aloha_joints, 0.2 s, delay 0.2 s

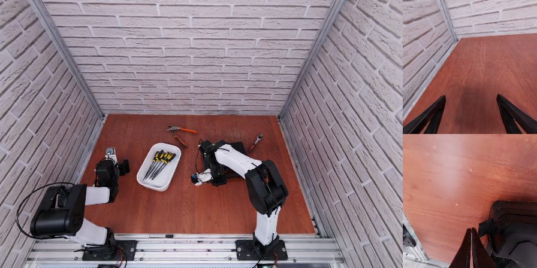R joints 32 108 79 -69 -1 -67, 261 -136 56, -14 -7 -99, 98 16 -15, 0. L joints 5 89 21 43 -14 5, 375 369 69, 85 30 -42, 25 -95 -17, 85. Camera -104 -48 901, 62 -1 -79, 0 -100 2
[0.081, 1.556, 0.366, 0.751, -0.239, 0.090, 1.00, 0.563, 1.889, 1.374, -1.199, -0.014, -1.176, 0.00]

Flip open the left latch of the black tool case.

[0.081, 1.556, 0.366, 0.751, -0.239, 0.090, 1.00, 0.562, 1.807, 1.386, -1.150, 0.001, -1.165, 0.00]
